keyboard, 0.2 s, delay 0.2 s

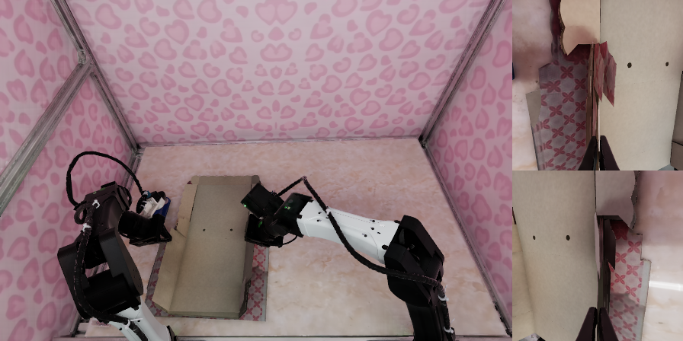R -44 790 393, -40 90 20, 90 42 -10, 1. L -298 799 405, 46 88 12, 89 -46 -1, 1. Camera 897, -4 78 63, 100 5 0

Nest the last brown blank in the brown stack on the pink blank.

R> x1 L> x1
